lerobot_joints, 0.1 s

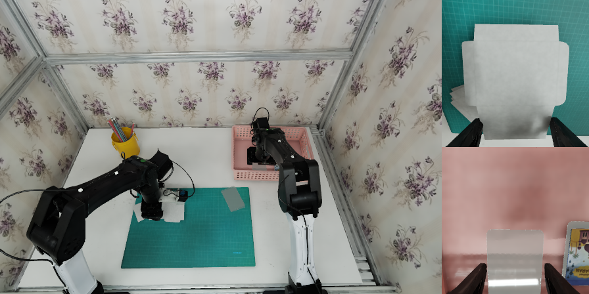R joints 7 132 108 -51 4 10, 503 -242 44, 28 -2 -96, -5 -100 1, 60. L joints -29 105 77 -63 0 58, 287 148 66, -2 0 -100, -100 -7 2, 68. Camera -115 -77 881, 64 0 -76, -1 -100 0
{"right_j1.pos": 6.8, "right_j2.pos": 131.6, "right_j3.pos": 107.9, "right_j4.pos": -51.1, "right_j5.pos": 3.7, "right_j6.pos": 10.2, "right_grip.pos": 69, "left_j1.pos": -28.8, "left_j2.pos": 105.1, "left_j3.pos": 76.7, "left_j4.pos": -62.7, "left_j5.pos": 0.3, "left_j6.pos": 57.8, "left_grip.pos": 78}

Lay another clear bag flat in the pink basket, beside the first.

{"right_j1.pos": 6.7, "right_j2.pos": 131.1, "right_j3.pos": 104.9, "right_j4.pos": -47.1, "right_j5.pos": 3.4, "right_j6.pos": 10.1, "right_grip.pos": 65, "left_j1.pos": -36.2, "left_j2.pos": 105.0, "left_j3.pos": 78.4, "left_j4.pos": -64.1, "left_j5.pos": 0.1, "left_j6.pos": 63.9, "left_grip.pos": 74}
